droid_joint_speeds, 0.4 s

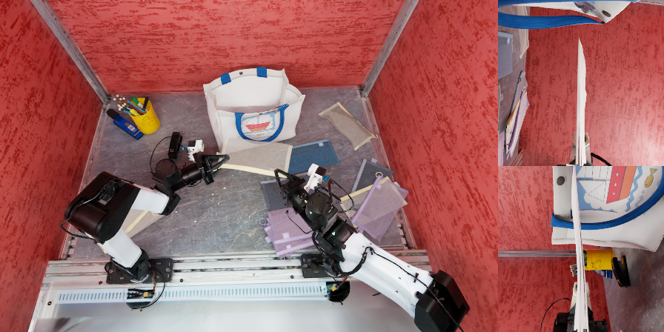R joints 43 37 9 22 11 89, 242 -134 206, 85 51 -10, -6 -10 -99, 3. L joints -28 100 27 76 37 -98, 308 28 186, 42 -90 3, 8 7 99, 3. Camera -115 -40 934, 47 -1 -88, -3 -100 -1

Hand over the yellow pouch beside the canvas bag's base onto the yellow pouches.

[-0.02, 0.00, 0.00, -0.02, -0.01, 0.00, 1.00, 0.01, 0.00, 0.00, -0.01, 0.01, 0.01, 1.00]
